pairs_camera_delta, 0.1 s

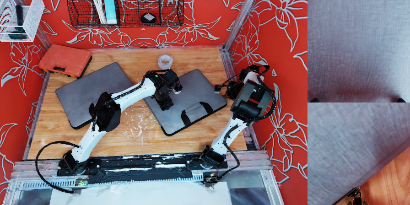R 421 -39 1041, -15 28 95, 13 -95 30, 9. L 55 2 986, 18 37 91, 48 78 -41, 76. Camera 916, 1 -48 -88

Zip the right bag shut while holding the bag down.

R: position x=+2 y=-15 z=+6 rotation rx=-0.6 ry=+1.6 rz=-2.0 grip=-9 | L: position x=-7 y=+7 z=+11 rotation rx=-0.9 ry=-1.9 rz=+1.0 grip=+1
